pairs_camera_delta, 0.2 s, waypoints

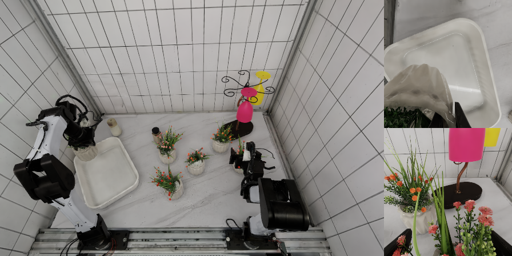R 246 108 880, -4 -62 78, 100 -2 3, 93. L -474 78 849, 8 50 86, 96 -27 7, 11. Camera 862, -4 -65 -76

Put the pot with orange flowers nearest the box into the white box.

L: position x=-27 y=+12 z=+24 rotation rx=+0.3 ry=+3.8 rz=+2.0 grip=-11
